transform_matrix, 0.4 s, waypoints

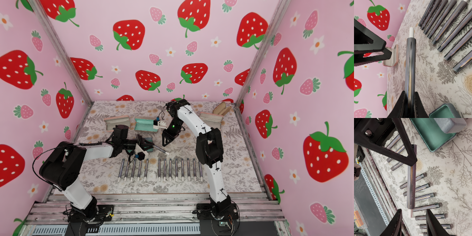R 305 -47 146, -33 41 -85, 74 -43 -51, 34. L 313 35 106, 16 -92 -36, -46 26 -85, 13. Camera -148 -78 893, 65 -3 -76, -2 -100 3
right matrix: 0.577 0.745 -0.335 0.305 0.801 -0.434 0.413 -0.047 0.162 -0.506 -0.847 0.146; gripper: 0.034
left matrix: -0.875 -0.455 0.162 0.313 -0.304 0.258 -0.917 0.035 0.376 -0.852 -0.365 0.106; gripper: 0.013

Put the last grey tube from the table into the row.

right matrix: 0.618 0.719 -0.319 0.285 0.774 -0.483 0.410 -0.033 0.140 -0.500 -0.855 0.110
left matrix: -0.877 -0.448 0.172 0.315 -0.311 0.256 -0.915 0.036 0.366 -0.856 -0.364 0.107; gripper: 0.000
